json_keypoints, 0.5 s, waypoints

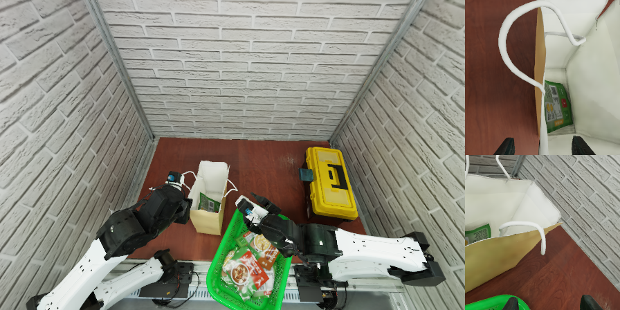R 166 0 320, 80 50 -33, 60 -62 51, 44. L 173 219 297, 69 -18 -70, -18 -98 7, 43. Camera -99 60 890, 63 0 -78, 2 -100 2
{"right": {"points": [69.8, -59.9, 359.5, 146.9, 19.9, 303.7, 185.1, -20.1, 336.3]}, "left": {"points": [89.7, 240.3, 380.6, 167.4, 188.3, 299.0, 178.5, 250.3, 294.4]}}

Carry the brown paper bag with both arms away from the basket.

{"right": {"points": [68.6, -55.6, 368.0, 143.5, 28.6, 315.8, 182.6, -11.5, 346.2]}, "left": {"points": [94.2, 238.5, 383.9, 175.6, 186.0, 306.2, 185.5, 249.1, 300.3]}}
